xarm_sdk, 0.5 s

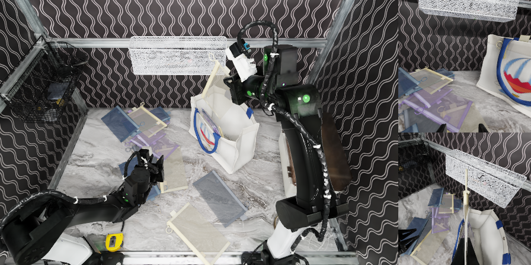R 391 -139 479, 74 55 -39, 63 -78 8, 2. L 341 107 148, 96 -18 -22, -17 -98 7, 40. Camera -129 -55 885, 63 0 -78, 0 -100 0
right.set_servo_cartesian([391.3, -139.0, 479.2, 168.3, -66.4, 49.7])
right.set_gripper_position(21)
left.set_servo_cartesian([341.0, 107.0, 147.5, 161.0, -76.8, 8.6])
left.set_gripper_position(359)

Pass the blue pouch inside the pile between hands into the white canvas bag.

right.set_servo_cartesian([445.5, -172.5, 475.3, 153.7, -67.7, 59.8])
right.set_gripper_position(0)
left.set_servo_cartesian([394.4, 170.0, 134.4, 156.8, -65.6, 24.8])
